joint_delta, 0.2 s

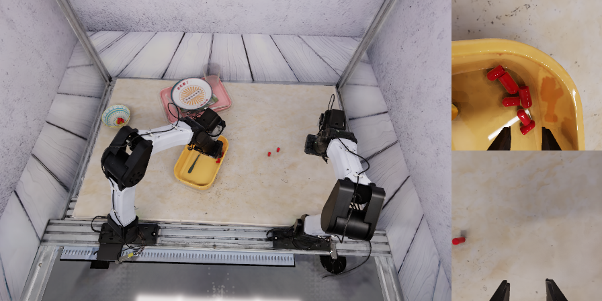R joints -10 80 55 -41 0 -1, 316 -364 122, 41 -7 -91, -17 -99 0, 29. L joints -39 114 78 -35 13 -14, 318 7 50, 11 -36 -93, -46 -84 27, 24. Camera -165 -37 951, 48 1 -87, 3 -100 1

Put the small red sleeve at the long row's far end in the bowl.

R500500500500500500501 L500519501510501499499
